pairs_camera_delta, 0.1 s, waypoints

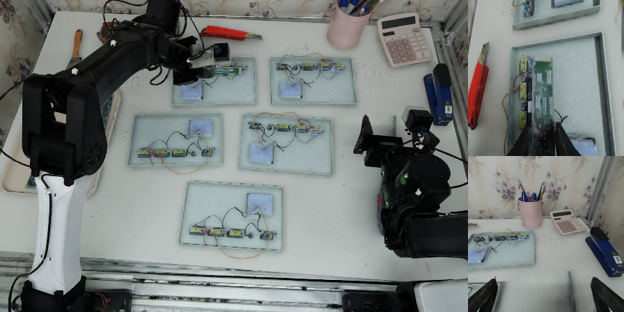R 317 -66 677, 13 -83 54, 99 10 -8, 95. L -65 -211 825, 56 5 83, 2 100 -7, 23. Camera 718, -1 -42 -91

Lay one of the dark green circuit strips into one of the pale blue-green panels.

R: position x=+0 y=+0 z=+0 | L: position x=+15 y=-15 z=-4 rotation rx=+3.6 ry=+2.6 rz=+1.5 grip=-10
